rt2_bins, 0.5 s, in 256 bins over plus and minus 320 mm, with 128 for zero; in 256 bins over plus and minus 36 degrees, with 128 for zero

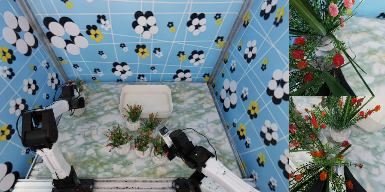R 179 -161 113, 50 39 -77, 62 -78 1, 34. L 479 386 83, 61 10 -78, 17 -99 0, 12. Camera -121 -57 882, 64 1 -77, 1 -100 -1

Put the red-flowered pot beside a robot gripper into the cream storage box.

0 128 128 128 128 128 128 164 129 122 166 126 129 122 255
